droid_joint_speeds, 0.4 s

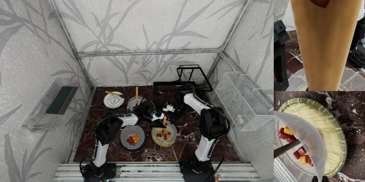R joints 8 106 79 -78 -24 -35, 267 -196 97, -29 38 -88, 57 -67 -47, 6. L joints -44 117 69 18 71 26, 222 -130 143, -45 -88 -17, -89 45 4, 17. Camera -132 36 904, 67 1 -75, -3 -100 -4

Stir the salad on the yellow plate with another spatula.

[0.00, 0.00, 0.00, 0.00, 0.00, 0.00, 0.98, -0.06, 0.01, 0.02, -0.01, -0.01, -0.15, 1.00]
